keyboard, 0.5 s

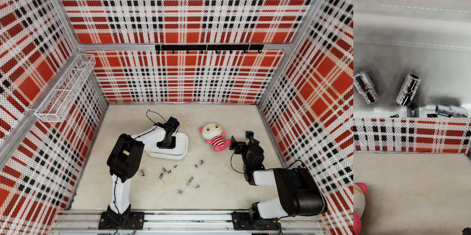R 358 770 492, 7 22 97, 100 -4 -6, 87. L -58 860 493, 0 97 23, 100 1 -5, 22. Camera 886, 0 77 64, 100 0 0

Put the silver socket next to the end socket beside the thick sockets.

L> d3 r46 s15 k1 e4
